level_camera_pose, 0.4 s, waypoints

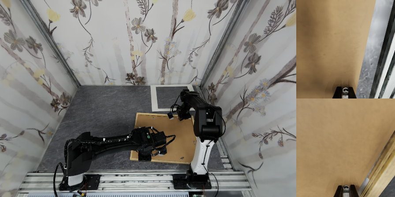R 246 771 442, -4 100 -7, -27 6 96, 8. L -16 744 182, -3 100 -6, 2 -6 -100, 8. Camera 803, 0 77 64, 100 -1 0
R561693360496600493473506596008 L496686295497600494502494400008

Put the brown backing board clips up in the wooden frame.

R563694366500600494474506596000 L499690299499600495502495400000
